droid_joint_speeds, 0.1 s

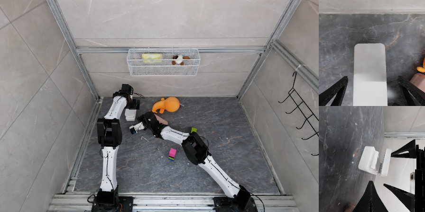R joints 47 159 127 10 -1 -90, 506 223 47, 64 67 -38, 26 27 93, 0. L joints -3 141 129 -52 -1 -3, 585 281 78, 43 0 -90, 0 -100 1, 94. Camera -107 66 901, 65 1 -76, 1 -100 -1

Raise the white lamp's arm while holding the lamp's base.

[0.00, 0.00, 0.00, 0.00, 0.00, 0.00, 1.00, 0.00, -0.03, -0.16, 0.20, -0.02, -0.05, 0.00]
